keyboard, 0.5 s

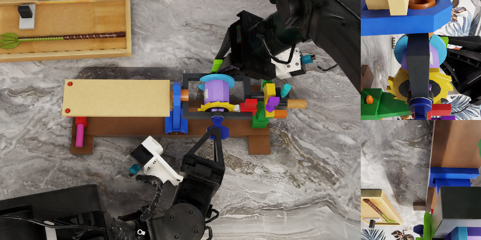R 88 696 370, -55 84 1, 0 1 -100, 20. L 72 723 255, 31 0 95, 4 -100 -1, 8. Camera 834, 2 93 36, 100 -3 0

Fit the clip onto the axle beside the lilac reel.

R> a1 L> x8
